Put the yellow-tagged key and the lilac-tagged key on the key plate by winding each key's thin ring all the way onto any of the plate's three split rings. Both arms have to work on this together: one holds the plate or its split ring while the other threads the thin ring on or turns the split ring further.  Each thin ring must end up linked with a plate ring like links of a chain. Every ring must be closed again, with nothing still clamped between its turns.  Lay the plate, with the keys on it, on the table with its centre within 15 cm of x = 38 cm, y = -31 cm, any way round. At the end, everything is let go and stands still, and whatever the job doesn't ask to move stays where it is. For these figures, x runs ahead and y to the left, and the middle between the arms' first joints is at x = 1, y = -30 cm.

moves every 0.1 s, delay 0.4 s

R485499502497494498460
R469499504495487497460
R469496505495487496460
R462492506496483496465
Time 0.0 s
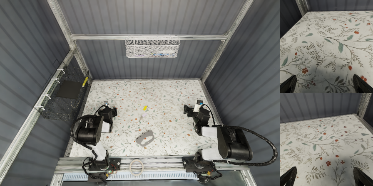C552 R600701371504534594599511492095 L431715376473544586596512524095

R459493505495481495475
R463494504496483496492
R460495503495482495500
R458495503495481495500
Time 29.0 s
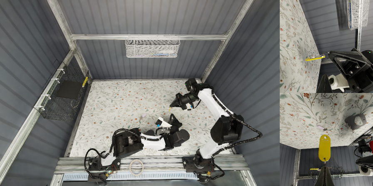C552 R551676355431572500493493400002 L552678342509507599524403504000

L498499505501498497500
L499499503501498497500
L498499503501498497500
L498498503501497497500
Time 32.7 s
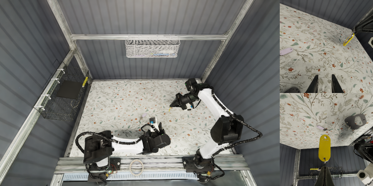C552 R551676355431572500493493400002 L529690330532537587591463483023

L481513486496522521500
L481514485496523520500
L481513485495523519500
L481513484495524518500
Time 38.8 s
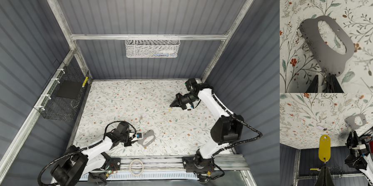C552 R551676355431572500493493400002 L493721314566574514505514401023

hold
hold
hold
hold
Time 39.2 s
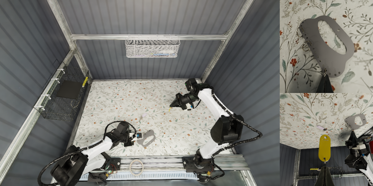C552 R551676355431572500493493400002 L493721314566574514505514401002

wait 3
L500497499
L500494499
L501489500
L502483501
L504477503
L506474504
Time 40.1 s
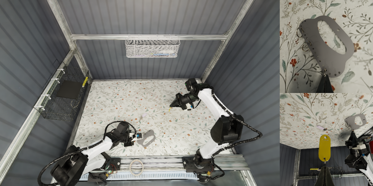C552 R551676355431572500493493400002 L493721313566574513504514401002

L504480503
L503488502
L501493502
L502493504
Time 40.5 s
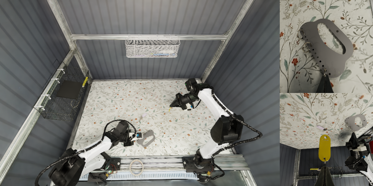C552 R551676355431572500493493400002 L493716313566574513504513401002

L503492505
L503492505
L503493505
L502495504
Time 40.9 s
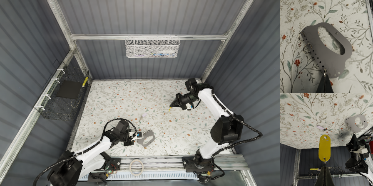C552 R551676355431572500493493400002 L493715313565575512503512401002

L501497503
L501498502
hold
hold
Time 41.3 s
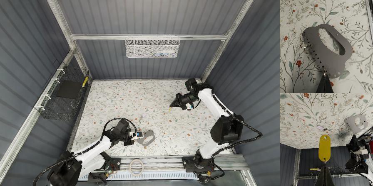C552 R551676355431572500493493400002 L493714313566574512504513401002

hold
L506486502
L512472503
L519462503500499500499
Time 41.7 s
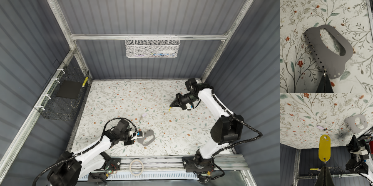C552 R551676355431572500493493400002 L494713314566574513505513401002

L520463502498497501499
L520472500496495503499
L521478501495492504499
L525483504495487503499
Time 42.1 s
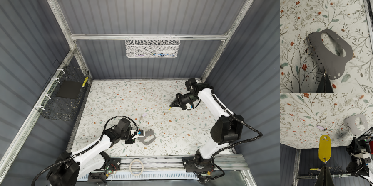C552 R551676355431572500493493400002 L498705315568572515504516401002

L527484506496482502499
L529485510497476500499
L530484514497472498499
L525488518498469494499
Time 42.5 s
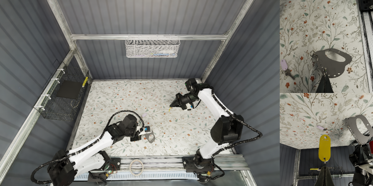C552 R551676355431572500493493400002 L507694315568572515505516401002

L520490521499468492499
L515492522500468489499
L515491523501468487499
L516489523502469485499
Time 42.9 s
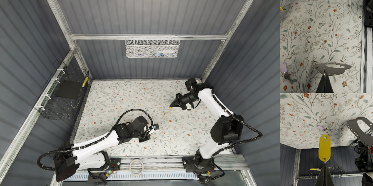C552 R551676355431572500493493400002 L519688315564573526525512404002

L516489522502469484499
L515489522502470482499
L515488521502470481499
L515486521502471480499
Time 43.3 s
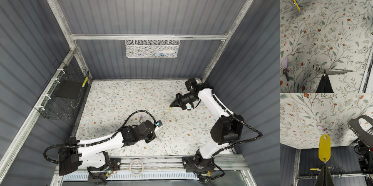C552 R551676355431572500493493400002 L522688317560569539547509412002

L515486520502472479499
L514486520502473478499
L513486520502473478499
L512486519503474477499
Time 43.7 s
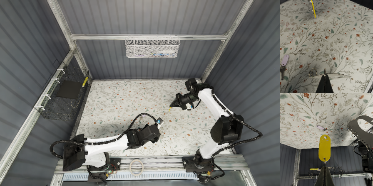C552 R551676355431572500493493400002 L527687320557562554569501427002

L512487518503474477499
L511487517503475476499
L511487517503475475499
L510487516503476475499
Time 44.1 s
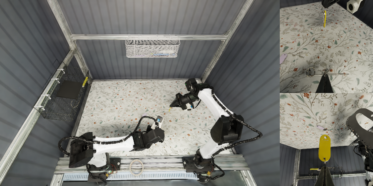C552 R551676355431572500493493400002 L532686324553553566582487445002

L509488515503477475499
L508489515503477475499
L508490514503478474499
L507491514503478474499
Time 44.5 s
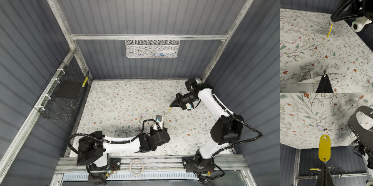C552 R551676355431572500493493400002 L537684327547542577588470463002

L507492513503479474499
L506492512503480474499
L506493511503480475499
L505494511503481475499
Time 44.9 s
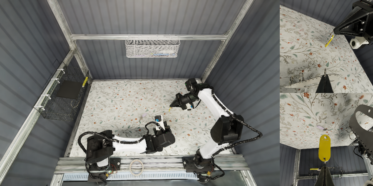C552 R551676355431572500493493400002 L541682330540532586584450479001

L505495511503481475499
L504497510503482475499
L504497509504482475499
L504498509504483475499
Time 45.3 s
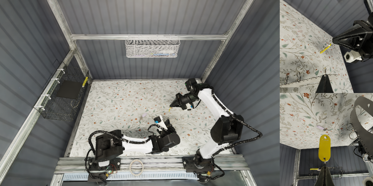C552 R551676355431572500493493400002 L545680332532522592571430492001

L504499509504483475499
L504500511504484476499
L503501513504484476499
L499503516503488484499
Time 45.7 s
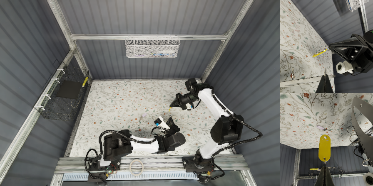C552 R551676355431572500493493400002 L549678335522514597552414500001

L496505517501491491499
L493506518501494497499
L494507518500495500499
L496510515500497502499
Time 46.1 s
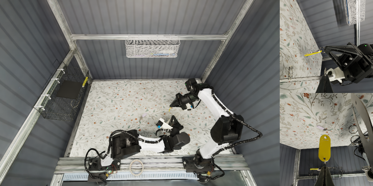C552 R551676355431572500493493400002 L553676337513506599528404503001

L499511513500498504499
L499512513500498504499
L500511514500499504499
L500511511500499504499
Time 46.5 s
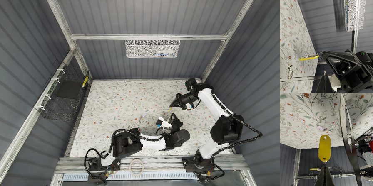C552 R551676355431572500493493400002 L553675342508505600520402503001

L499510508499499505499
L500510506499499505499
L499511505499499505499
L499512505499499505499
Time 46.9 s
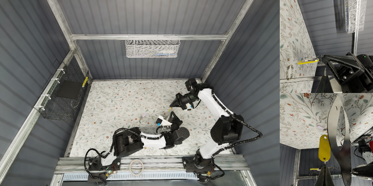C552 R551676355431572500493493400002 L552675344507504600519402503001

L498513505499499505499
L498511504499499505499
L499508503500500504499
L499504501
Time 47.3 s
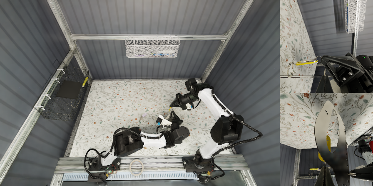C552 R551676355431572500493493400002 L553675345507504600519402503001

hold
hold
L499501499
L499502499
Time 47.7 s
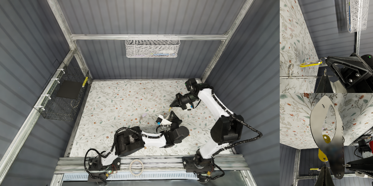C552 R551676355431572500493493400002 L553677346507505600522403504001

L499502499
hold
hold
hold
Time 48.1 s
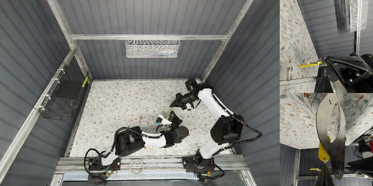C552 R551676355431572500493493400002 L553677346507505600523403503002

hold
hold
hold
hold
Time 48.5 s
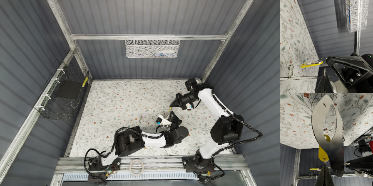C552 R551676355431572500493493400002 L553678346507505600523403503002

hold
hold
hold
hold
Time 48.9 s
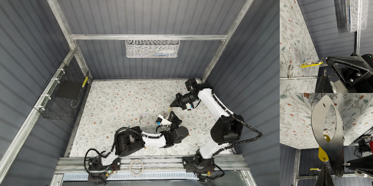C552 R551676355431572500493493400002 L553678346507505600523403503002

hold
hold
hold
hold
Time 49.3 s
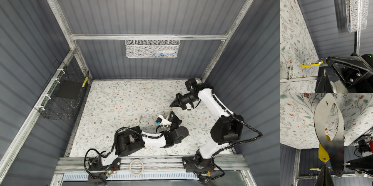C552 R551676355431572500493493400002 L553678346507505600523403503002

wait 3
L500501503502500497499
L502501505505501494499
L503502506507502492499
L504501508508502491499
L503496510509502489499
L503492510510503488499
L502490507508503490499
L502490505506502493499
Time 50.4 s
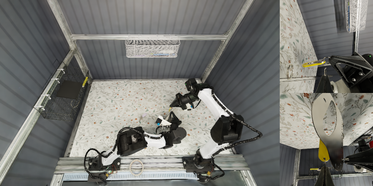C552 R551676355431572500493493400002 L553681347507500600519402499002

L502489503504502495499
L503492502503502497499
L503494502502502499499
L504496503
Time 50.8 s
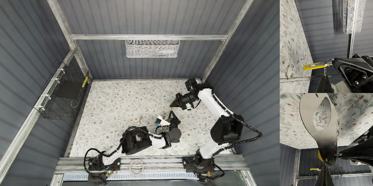C552 R551676355431572500493493400002 L553681349508494600511401493002

L503497503
L503498502
L502498501
L502498500
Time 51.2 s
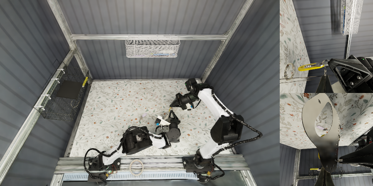C552 R551676355431572500493493400002 L553679349508492599508401491001

L501497500
L501498500
hold
hold
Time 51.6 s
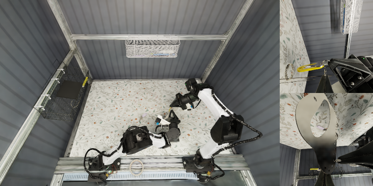C552 R551676355431572500493493400002 L554679349509491599509401490001

hold
hold
hold
L500500501
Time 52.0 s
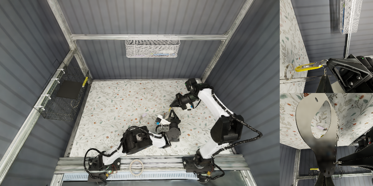C552 R551676355431572500493493400002 L554679349509491599508401490001

L500499503
L500500504
L500500504
L500501504
L501501504
L501501504
L500501504
L500501503
hold
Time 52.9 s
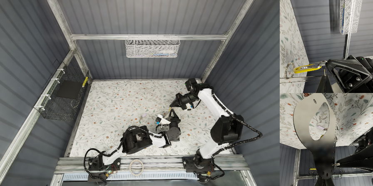C552 R551676355431572500493494400002 L554678350509491599508401490001

hold
hold
hold
hold
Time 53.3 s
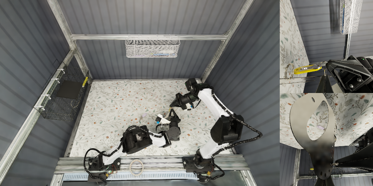C552 R551676355431572500493494400002 L554678351509491599509401490002

hold
hold
hold
L499499501
L499498501
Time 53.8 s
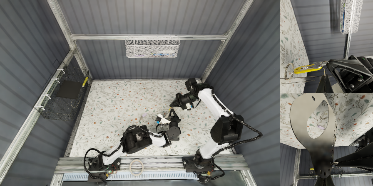C552 R551676356431572501493494400002 L554679351509491599508401490002

L499498502
L499497502
L499497502
L499497502
L498497502
L498496502
L498496501
L498497501
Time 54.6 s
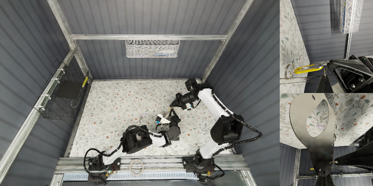C552 R551676356431572501493494400002 L554679351510491599509401490002

L498497501
L499497501
L499497501
L499497501
L499497501
L499497501
L499497501
L499497501
L499497501
L499497501
L499497501
L499497501
L499497501
L499498500
L499497500
L499499500
L498501500499500501499
L498502500499500503499
L498504499498500504499
L498505499498500505499
L498507498498500506499
L497508498498500506499
L497510498498500506499
L497510498498499506499
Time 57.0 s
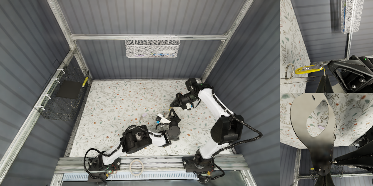C552 R552676356431572501493495400002 L554679352510492599511401491002

L497510498498499505499
L497510498498500505499
L497509498498500505499
L497509498499499505499
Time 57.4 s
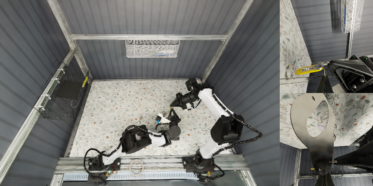C552 R552676356431572501492494400002 L554679352510493599512401492002

L497509498499499504499
L497509498499500504499
L497509498499500504499
L498507498499499503499
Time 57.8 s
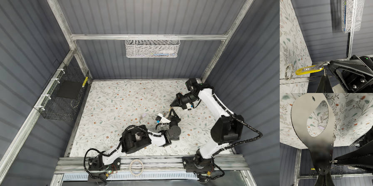C552 R552676356431572501492494400002 L554679352510493599513401492002

L498507499499499503499
L498507499499499503499
L499507499499499503499
L498508499498499504499
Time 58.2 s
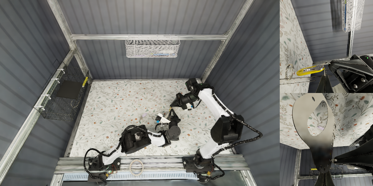C552 R552676356431572501492494400002 L554679351511493599514401492002

L498510499497498506499
L497511499497498507499
L497513500496498508499
L496515500496498508499
L496517500495498509499
L496517500496498508499
L496517500496498507499
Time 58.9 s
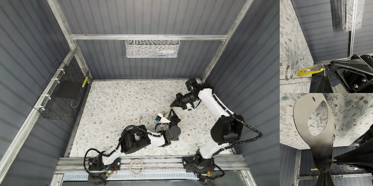C552 R552676356431572501492494401002 L554680351511494599517402493002

L496517500497498506499
L496516500497498506499
L496516500498498506499
L497516500498498506499
